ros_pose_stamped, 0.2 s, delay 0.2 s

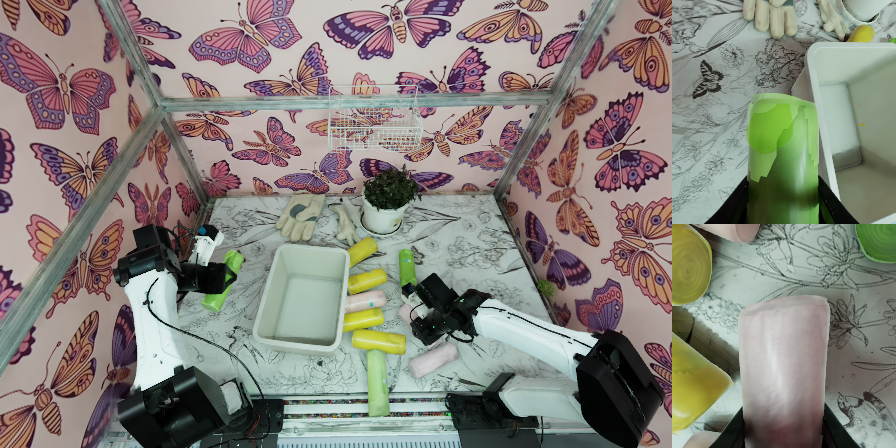R 194 -164 45, 21 14 -97, 56 -83 0, 40. L 263 341 221, 45 -37 -81, -29 -92 26, 42. Camera -118 72 883, 63 0 -77, -1 -100 -1
right_pose: {position: {x: 0.1943, y: -0.1636, z: 0.0447}, orientation: {x: -0.949, y: -0.288, z: -0.119, w: 0.036}}
right_gripper: {position: 0.0400}
left_pose: {position: {x: 0.2635, y: 0.3408, z: 0.2213}, orientation: {x: 0.946, y: -0.107, z: 0.258, w: 0.165}}
left_gripper: {position: 0.0416}

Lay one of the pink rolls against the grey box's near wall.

right_pose: {position: {x: 0.1979, y: -0.0953, z: 0.1467}, orientation: {x: -0.910, y: -0.387, z: -0.126, w: 0.080}}
right_gripper: {position: 0.0198}
left_pose: {position: {x: 0.2635, y: 0.3408, z: 0.2212}, orientation: {x: 0.946, y: -0.107, z: 0.258, w: 0.165}}
left_gripper: {position: 0.0202}
